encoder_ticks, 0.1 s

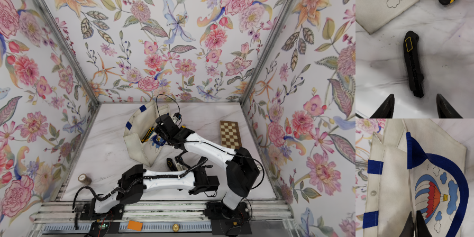R joints 47 96 77 -18 14 74, 352 32 209, 70 41 -58, -22 -65 -73, 6. L joints -83 133 116 -87 -35 -112, 149 -78 81, 54 28 -80, 45 -90 -2, 58. Camera -138 -58 873, 64 -1 -77, -1 -100 0
2587,3139,2924,1841,2210,2892,6,1109,3566,3363,1061,1647,769,58

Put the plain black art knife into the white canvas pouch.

2587,3139,2924,1841,2210,2892,0,1114,3560,3332,1096,1645,782,58
